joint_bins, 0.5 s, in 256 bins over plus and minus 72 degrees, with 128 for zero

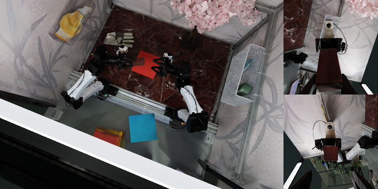R joints 31 67 44 25 -64 107, 194 -15 325, -8 100 2, -27 0 -96, 65. L joints -18 35 43 -16 52 -98, 160 109 339, 32 -94 -8, 26 0 97, 36. Camera -177 -76 1176, 19 8 -98, 36 -93 0

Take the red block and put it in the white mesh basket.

141 134 133 129 143 127 189 128 128 128 128 128 128 0
